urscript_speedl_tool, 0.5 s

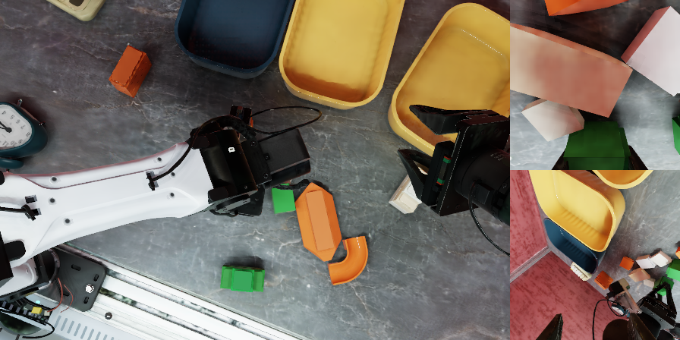R 194 517 120, -40 71 57, -6 61 -79, 49. L -26 712 70, 1 100 0, 99 -1 -16, 42. Camera 743, 2 99 15, 100 -2 0

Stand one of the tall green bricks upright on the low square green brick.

speedl(in_tool([-0.014, -0.002, 0.008, -0.01, -0.02, -0.02]), a=5) # right
rq_move(122) # right
speedl(in_tool([0.038, 0.016, -0.131, -0.62, 0.37, 0.00]), a=5) # left
rq_move(255) # left
